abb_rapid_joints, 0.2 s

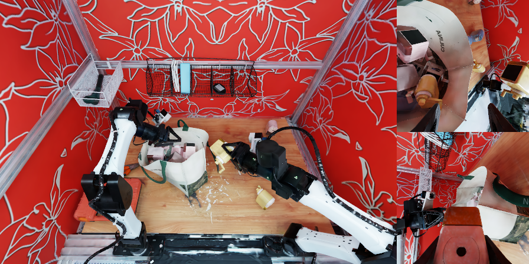R joints 46 62 59 -17 2 76, 261 -42 319, 68 65 -34, -6 -41 -91, 48. L joints 0 98 104 -86 51 7, 325 165 290, 10 -79 -61, -27 -61 75, 57. Camera -135 67 880, 65 0 -76, 0 -100 0
T_ROB_R: MoveAbsJ [45.7,62.1,59.2,-17.3,2.4,75.7], vmax, fine, tool0;
T_ROB_R: g_MoveTo 47.8;
T_ROB_L: MoveAbsJ [0.3,98.0,103.9,-85.7,51.1,7.4], vmax, fine, tool0;
T_ROB_L: g_MoveTo 57.1;

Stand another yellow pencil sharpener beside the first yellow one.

T_ROB_R: MoveAbsJ [39.4,60.8,62.4,-32.0,-0.2,70.9], vmax, fine, tool0;
T_ROB_R: g_MoveTo 5.0;
T_ROB_L: MoveAbsJ [-2.1,101.5,104.7,-89.0,41.6,9.1], vmax, fine, tool0;
T_ROB_L: g_MoveTo 56.7;
